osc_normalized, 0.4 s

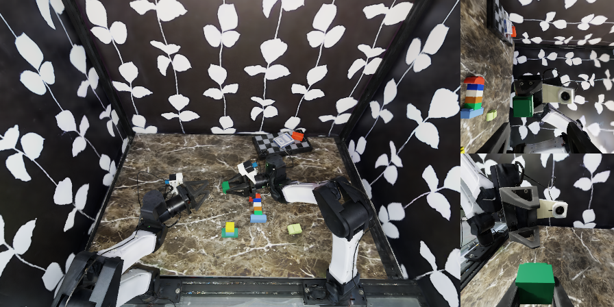R 302 50 189, -21 98 -5, 98 20 -6, 31. L 280 132 215, 58 -82 -2, 2 0 100, 60. Camera -125 52 898, 64 -1 -77, 0 -100 1

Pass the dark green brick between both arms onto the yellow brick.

[0.001, 0.030, -0.006, 0.004, -0.007, -0.005, 1.00, 0.000, 0.000, 0.000, 0.000, 0.000, 0.000, -0.29]
